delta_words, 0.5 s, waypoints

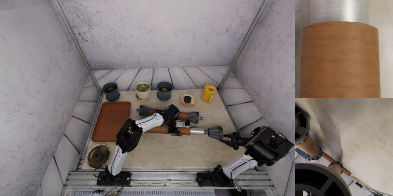R 447 833 339, -73 53 43, -4 60 -80, 25. L 185 842 404, 62 78 -10, -16 0 -99, 60. Camera 924, -4 76 65, 100 5 0

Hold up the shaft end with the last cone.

R left 12 tipaway 0 close 25 L left 2 down 3 near 1 tipnear 1 tipleft 1 close 41
